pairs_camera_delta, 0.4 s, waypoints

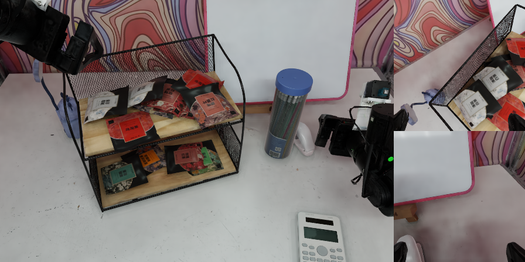R 312 -16 670, 12 -44 89, 99 13 -7, 94. L -188 -140 480, 28 -7 96, 84 50 -21, 94. Camera 572, -2 -70 -71

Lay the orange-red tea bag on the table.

L: position x=+52 y=+6 z=+4 rotation rx=-5.6 ry=-0.2 rz=+8.4
